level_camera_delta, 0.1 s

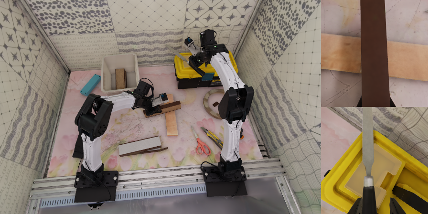R 182 692 724, -22 77 59, 77 -23 59, 35. L -6 871 513, 63 77 15, 22 1 -98, 22. Camera 920, 0 85 52, 100 0 0

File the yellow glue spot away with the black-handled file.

R490500507503496501501 L500500500500500500478
